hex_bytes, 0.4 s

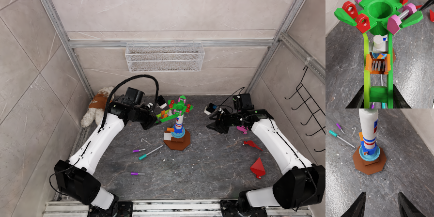R 237 665 465, -58 72 39, 42 -14 89, 49. L -29 622 451, 60 73 33, 48 0 -88, 35. Camera 897, 0 77 64, 100 0 0

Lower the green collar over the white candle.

8CC78B8F28C09AA84C7968138148017F67FD804C36
